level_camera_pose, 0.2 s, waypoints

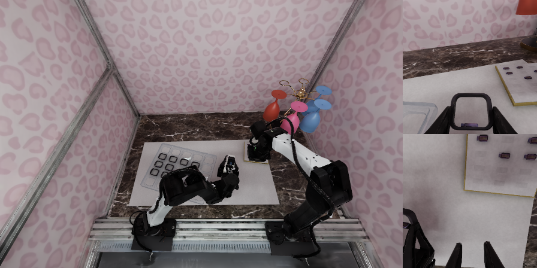R 225 772 416, -10 99 12, 99 11 -7, 26. L 108 806 426, 21 19 96, 97 5 -22, 47. Camera 887, -4 79 61, 100 5 0
R556693354490599512599511493026 L527702357521519596597505478047

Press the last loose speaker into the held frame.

R563694357491593535600508504030 L524708348520541589597503477004
